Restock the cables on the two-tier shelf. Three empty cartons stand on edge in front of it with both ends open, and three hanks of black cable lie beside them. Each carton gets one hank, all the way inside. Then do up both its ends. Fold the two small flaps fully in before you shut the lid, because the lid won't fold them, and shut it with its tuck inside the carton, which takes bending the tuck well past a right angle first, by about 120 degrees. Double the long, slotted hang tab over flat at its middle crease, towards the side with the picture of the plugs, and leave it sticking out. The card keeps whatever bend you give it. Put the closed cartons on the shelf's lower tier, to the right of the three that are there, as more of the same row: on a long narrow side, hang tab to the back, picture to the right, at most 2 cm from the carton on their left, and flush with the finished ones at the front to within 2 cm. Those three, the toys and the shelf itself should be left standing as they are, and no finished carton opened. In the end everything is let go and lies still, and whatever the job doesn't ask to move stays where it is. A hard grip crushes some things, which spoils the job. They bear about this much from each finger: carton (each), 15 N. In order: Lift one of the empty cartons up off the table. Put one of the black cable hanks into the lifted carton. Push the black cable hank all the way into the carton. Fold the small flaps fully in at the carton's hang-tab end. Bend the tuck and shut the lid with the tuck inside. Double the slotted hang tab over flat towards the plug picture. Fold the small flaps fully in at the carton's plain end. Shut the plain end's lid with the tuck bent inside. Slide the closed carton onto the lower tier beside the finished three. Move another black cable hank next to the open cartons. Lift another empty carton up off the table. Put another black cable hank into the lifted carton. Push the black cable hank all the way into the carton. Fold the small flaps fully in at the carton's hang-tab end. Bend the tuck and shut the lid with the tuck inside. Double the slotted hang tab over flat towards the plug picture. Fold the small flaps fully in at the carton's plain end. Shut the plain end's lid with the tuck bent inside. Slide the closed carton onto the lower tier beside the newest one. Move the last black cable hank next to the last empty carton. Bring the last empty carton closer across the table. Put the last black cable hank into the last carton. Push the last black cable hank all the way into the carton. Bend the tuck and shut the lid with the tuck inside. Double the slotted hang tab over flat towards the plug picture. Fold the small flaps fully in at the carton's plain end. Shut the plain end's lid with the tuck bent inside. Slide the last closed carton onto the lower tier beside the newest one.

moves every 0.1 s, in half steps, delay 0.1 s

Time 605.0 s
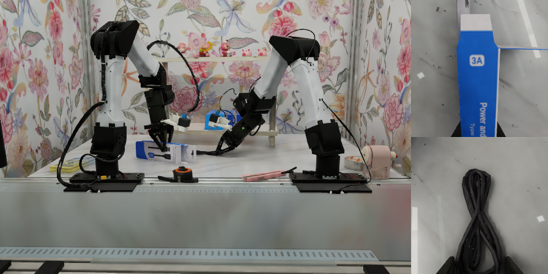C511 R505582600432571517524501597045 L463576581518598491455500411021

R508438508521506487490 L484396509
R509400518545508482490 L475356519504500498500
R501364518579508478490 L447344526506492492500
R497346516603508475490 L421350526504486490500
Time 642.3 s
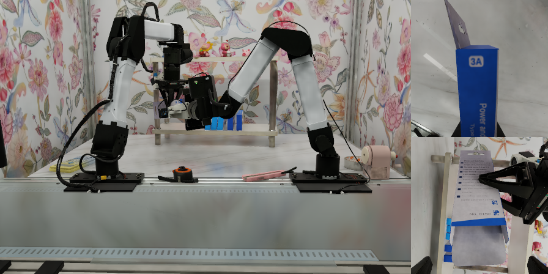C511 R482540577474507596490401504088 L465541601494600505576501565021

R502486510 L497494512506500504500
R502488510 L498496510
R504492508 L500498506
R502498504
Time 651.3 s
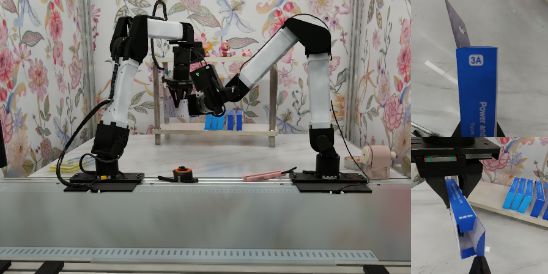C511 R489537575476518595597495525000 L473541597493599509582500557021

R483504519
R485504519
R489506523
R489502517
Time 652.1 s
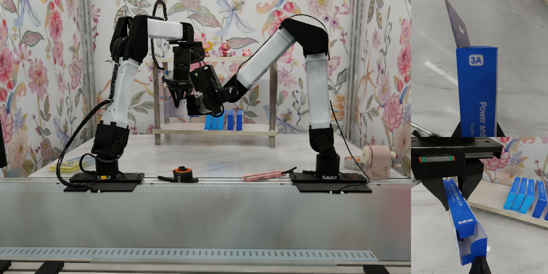C511 R488537578476518595597496525000 L473541598493599509582500557021

R486502507
R488502507
R492498504
R496496502
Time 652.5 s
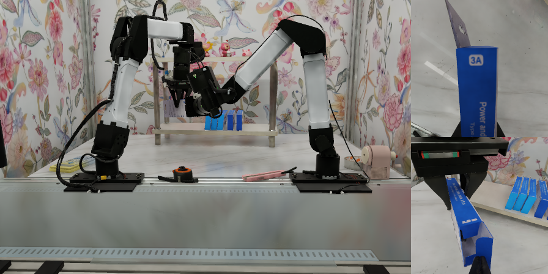C511 R487538578476518595597496525000 L473541598493599510582500557021

R498496502
hold
hold
hold
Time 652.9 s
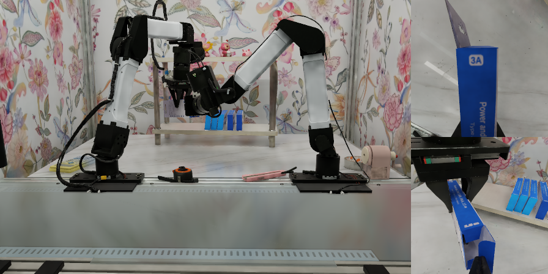C511 R486537578476518595597496525000 L473541598493599510582500557021

hold
R499502486498500498500
R499502470494498496500
R492492460492462504500
R490482456493428514500
R504480460495398516500
R506474466497382516500
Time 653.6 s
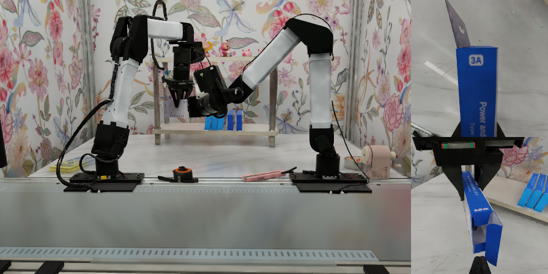C511 R488539574454523586588500547000 L473541598493599510582500557021

R505480480501380514500
R499486478503380512500
R497496486504400508500
R498502492504420506500
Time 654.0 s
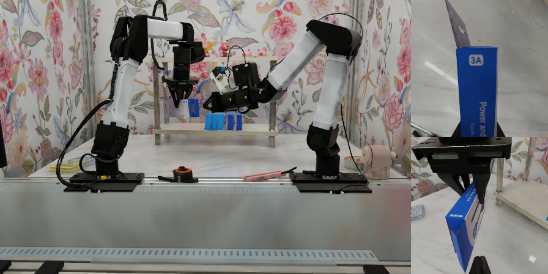C511 R495536583421520558561507579000 L473541598493599510582500557021

R483506489504450502500
R472504491504474500500
R463486484506486504500
R465482484506492504500
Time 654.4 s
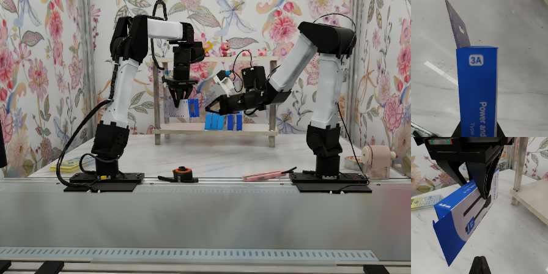C511 R494540584413521545547507588000 L473541598493599510582500557021

R471486475506494504500
R477488473504496502500
R481490475
R483490477
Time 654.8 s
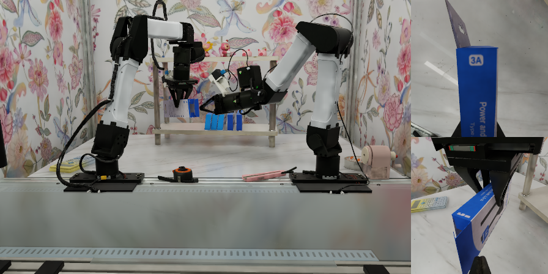C511 R490539581412521542544506589000 L473541598493599510582500557021

R485490481
R485490485502498504500
R489490488
R491490488
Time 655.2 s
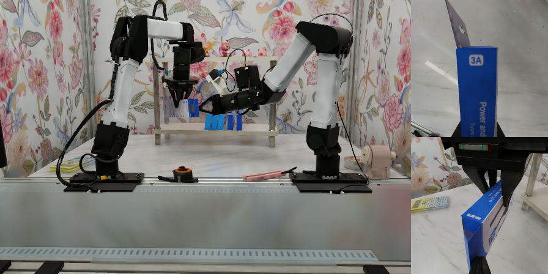C511 R489539580412521543545506589000 L473541597493599509582501557021

R491490488
R491490488
R491490488
R491490488
R494490490
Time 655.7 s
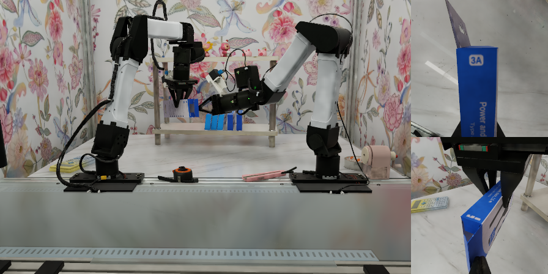C511 R489539580412521543545505589000 L473541597493599509582501557021

R494492492
R496492494 L502500504
R496494494 L502500504
R498496496 L502500504
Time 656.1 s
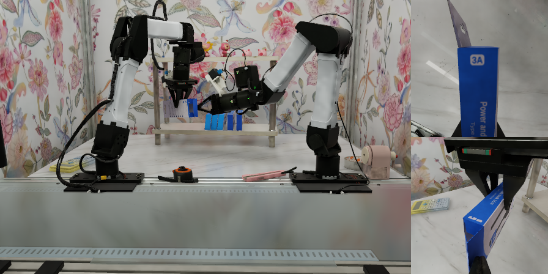C511 R488538579412519543545505589000 L473541597492599509582501557021

R500498496
hold
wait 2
R494496496
R486492493502496502500
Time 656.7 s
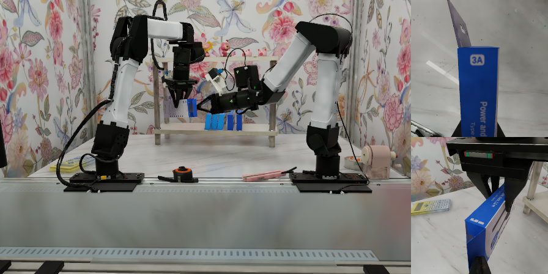C511 R488538579412519543544506589000 L473541597492599509582501557021

R476494499
R470496507
R471500521
R475502529
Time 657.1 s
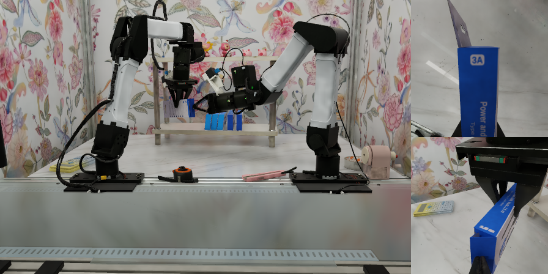C511 R484537578410518541542505591000 L473541597492599509582501557021

R485504529
R495506526 L502500496
R525508511498510496500 L504500494
R550510498498518492500 L506500492
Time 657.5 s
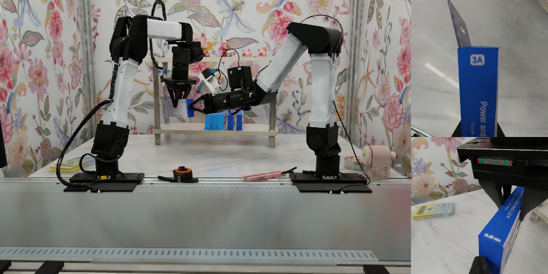C511 R482537580410517540541505591000 L472541599492599511582500558021

R558514503497544486516 L506500492
R559518515495568478516 L502500496
R545526520495582474530 L496500498
R547538524493590468518 L492500500
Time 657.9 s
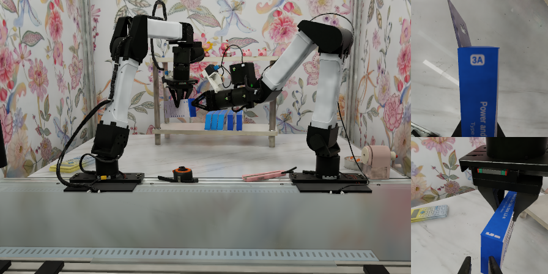C511 R485535576418519554556503583024 L474541598495599509582499557021

R545528526493590470516 L492500500
R539510522495588474507 L492500500
R527508519495568482500 L492500500
R517518513493548488500 L494500500
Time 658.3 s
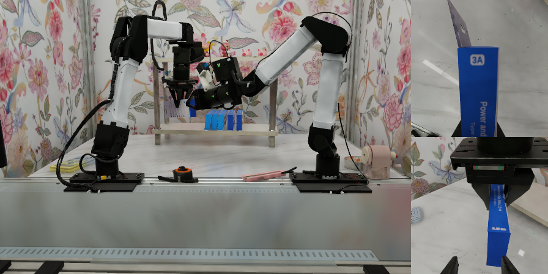C511 R482533574440525576579501562039 L474541598495599509582499557021

R525528519493534488500 L494500500
R527526519495524488500 L494500500
R527520519497518488500
R523516515499514488500
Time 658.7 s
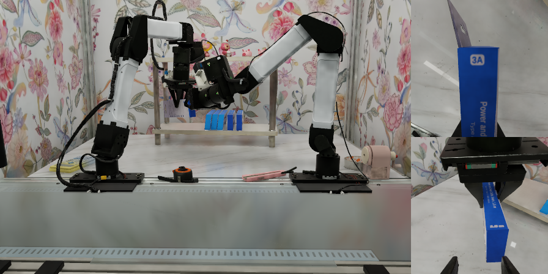C511 R483535575447527580584502555039 L473541598493599510582500557021

R521516515499512488500
R519514513500512490500
R517512511500510492500
R512510509500508494500
